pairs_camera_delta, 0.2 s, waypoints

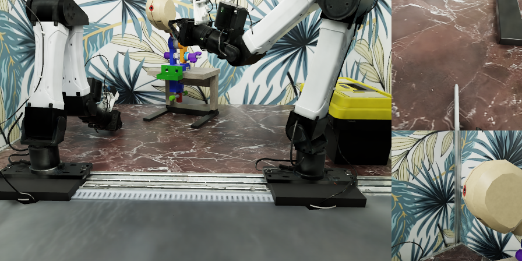R -56 -302 894, -72 -47 51, 67 -25 70, 31. L -280 -21 1106, 23 19 95, 96 9 -25, 29. Camera 354, 0 -95 -32

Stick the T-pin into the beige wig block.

R: position x=+0 y=+0 z=+0 rotation rx=-0.1 ry=+0.0 rz=+0.0 grip=-1 | L: grip=+15
